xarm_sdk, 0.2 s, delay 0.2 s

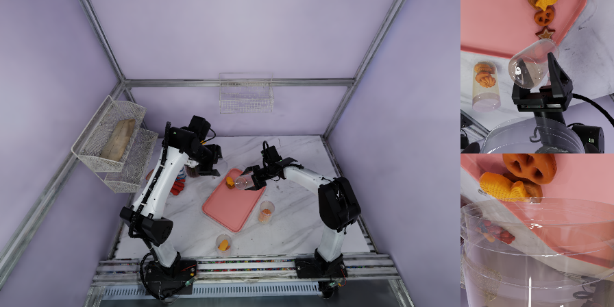R 343 -9 113, 1 77 -64, -84 -33 -42, 64. L 309 107 296, 18 -46 -87, 95 -13 27, 66. Camera -118 67 899, 63 -1 -78, -2 -100 0
right.set_servo_cartesian([343.0, -9.1, 113.4, -146.7, 40.2, -45.5])
right.set_gripper_position(577)
left.set_servo_cartesian([309.1, 106.6, 295.8, 162.6, 24.7, 74.9])
left.set_gripper_position(594)

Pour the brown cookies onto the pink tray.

right.set_servo_cartesian([333.2, -1.7, 156.1, -123.1, 13.2, -20.2])
right.set_gripper_position(463)
left.set_servo_cartesian([308.8, 106.7, 295.7, 162.7, 24.7, 74.9])
left.set_gripper_position(456)
